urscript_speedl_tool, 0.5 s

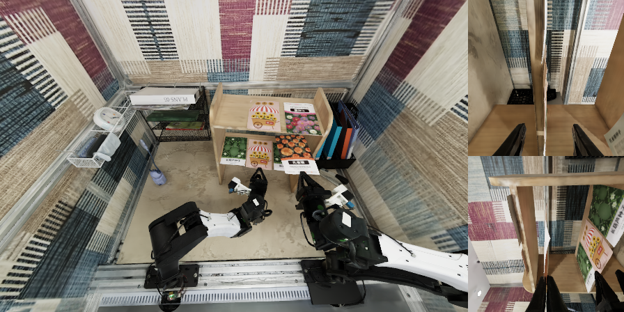R 211 433 267, -2 0 100, -2 100 0, 2. L 97 581 370, 17 -1 99, 0 -100 -1, 47. Camera 799, -1 78 63, 100 1 0

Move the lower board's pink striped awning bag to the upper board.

speedl(in_tool([0.003, -0.002, -0.001, 0.00, 0.00, 0.00]), a=5) # right
rq_move(255) # right
speedl(in_tool([0.003, 0.000, 0.025, 0.00, 0.00, 0.00]), a=5) # left
rq_move(120) # left
